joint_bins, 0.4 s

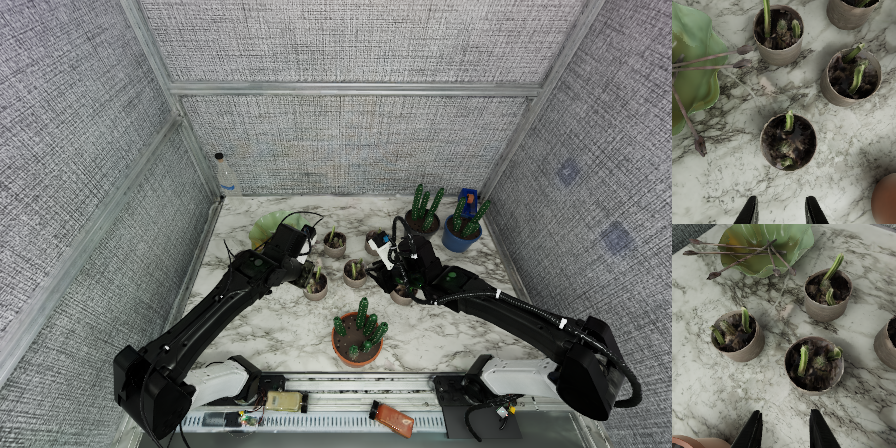R joints 41 73 50 -15 -8 5, 274 -38 186, 50 61 -62, 69 -71 -14, 30. L joints -32 67 61 -50 -4 -3, 265 158 202, 51 -24 -83, -44 -90 -2, 29. Camera -134 70 876, 64 0 -77, 0 -100 1

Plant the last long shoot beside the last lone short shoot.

127 118 130 125 129 128 110 128 119 132 123 126 125 110
